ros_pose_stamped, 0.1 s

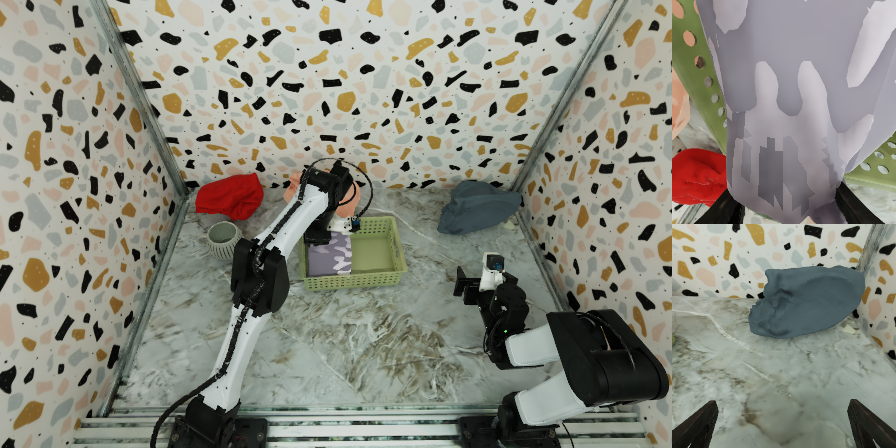R 354 -312 111, 96 -9 -25, -8 -99 7, 94. L 465 123 120, 23 23 -95, -96 -7 -25, 56. Camera -131 72 881, 64 -2 -77, -1 -100 1
right_pose: {position: {x: 0.3536, y: -0.3118, z: 0.1105}, orientation: {x: 0.789, y: -0.009, z: 0.612, w: 0.052}}
right_gripper: {position: 0.0944}
left_pose: {position: {x: 0.4655, y: 0.1231, z: 0.1199}, orientation: {x: -0.733, y: 0.660, z: -0.009, w: 0.164}}
left_gripper: {position: 0.0562}

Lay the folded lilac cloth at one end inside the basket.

right_pose: {position: {x: 0.3536, y: -0.3118, z: 0.1106}, orientation: {x: 0.789, y: -0.010, z: 0.612, w: 0.052}}
left_pose: {position: {x: 0.4573, y: 0.1214, z: 0.1160}, orientation: {x: -0.733, y: 0.664, z: 0.003, w: 0.149}}
left_gripper: {position: 0.0514}
